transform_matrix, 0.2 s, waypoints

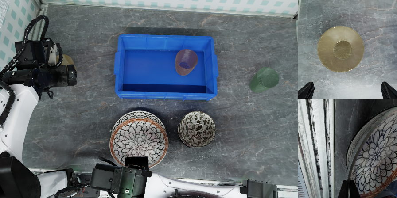R 64 76 106, 16 -1 -99, 98 8 16, 3. L 360 368 128, 46 4 -89, 13 -99 2, 92. Camera 74 53 846, 29 1 -96, 7 -100 1
right matrix: -0.079 0.984 0.160 0.064 0.997 0.081 -0.006 0.076 -0.019 0.159 -0.987 0.106; gripper: 0.003
left matrix: 0.880 0.129 0.456 0.360 0.124 -0.991 0.040 0.368 0.458 0.021 -0.889 0.128; gripper: 0.092

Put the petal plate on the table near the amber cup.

right matrix: -0.078 0.984 0.160 0.063 0.997 0.079 -0.002 0.076 -0.015 0.159 -0.987 0.106; gripper: 0.000
left matrix: 0.917 0.169 0.362 0.299 0.212 -0.974 -0.082 0.314 0.338 0.151 -0.929 0.124; gripper: 0.093
